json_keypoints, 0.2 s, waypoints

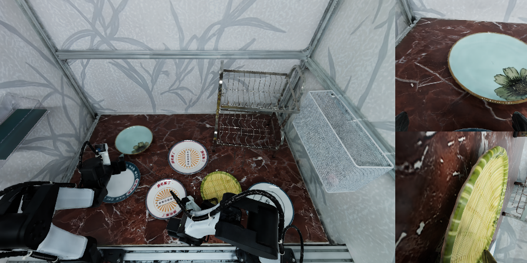R 193 -128 27, 72 -42 -55, 49 -25 83, 40. L 384 334 85, 90 14 -40, 15 -99 0, 94. Camera -49 -59 799, 64 0 -77, 0 -100 0
{"right": {"points": [106.4, -78.3, 92.8, 178.6, -120.5, 1.6, 208.1, -135.8, 52.0]}, "left": {"points": [276.0, 317.3, 133.3, 393.0, 277.1, 84.8, 375.9, 390.2, 84.6]}}

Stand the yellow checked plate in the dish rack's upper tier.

{"right": {"points": [105.8, -77.7, 92.0, 187.6, -125.0, 17.4, 197.4, -130.1, 34.0]}, "left": {"points": [276.0, 317.3, 133.3, 393.1, 277.1, 84.9, 375.9, 390.2, 84.7]}}
